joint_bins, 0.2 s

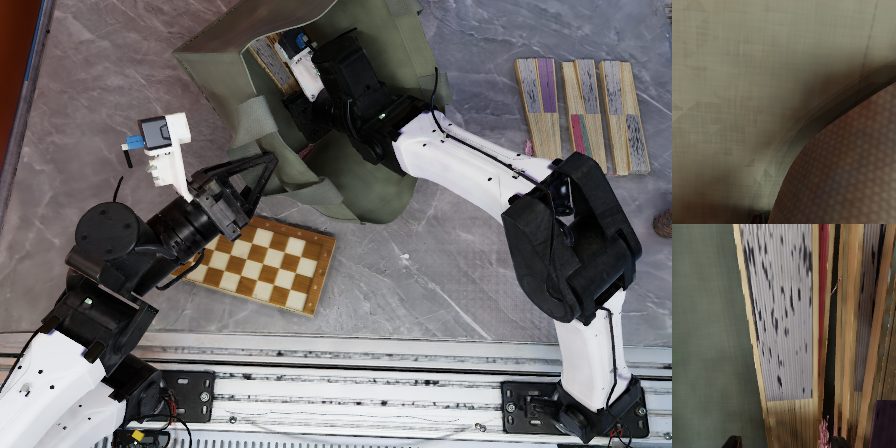R joints 42 125 91 -5 -4 0, 439 98 94, 55 57 -61, 70 -71 -4, 41. L joints -26 43 22 19 19 -50, 254 117 252, 71 -71 -3, -44 -46 77, 18. Camera -2 22 817, 31 2 -95, 3 -100 -1

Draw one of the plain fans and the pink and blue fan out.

128 131 131 127 128 129 115 128 128 128 128 128 128 0
